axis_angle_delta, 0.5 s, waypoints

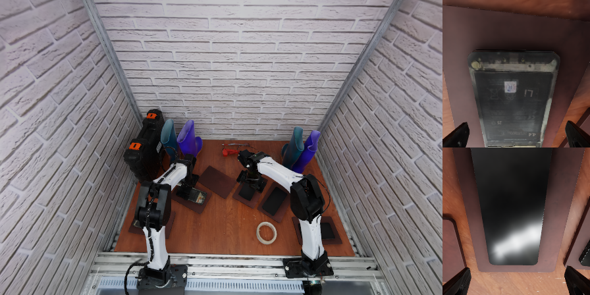R 360 -110 72, 0 0 -100, -56 -83 0, 93. L 374 214 39, 1 0 -100, 92 -38 1, 93. Camera -78 74 936, 64 -4 -77, -6 -100 1

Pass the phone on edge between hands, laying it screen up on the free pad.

right position: 0.0 0.0 0.1; rotation: -0.41 0.27 -0.87 0.6; gripper: 9.4
left position: 0.4 1.7 -0.2; rotation: 0.25 0.28 -0.93 1.3; gripper: 9.4
